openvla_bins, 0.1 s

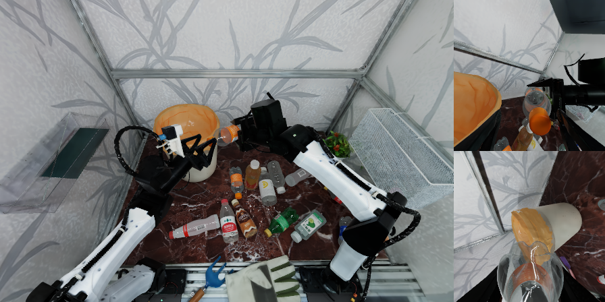R 30 -71 636, -54 -20 82, 18 92 34, 60. L -69 -35 568, 61 -70 36, 66 20 -72, 80. Camera 795, 0 -64 -77

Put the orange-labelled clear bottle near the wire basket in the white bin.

128 128 128 128 128 128 54 130 128 130 129 128 128 226
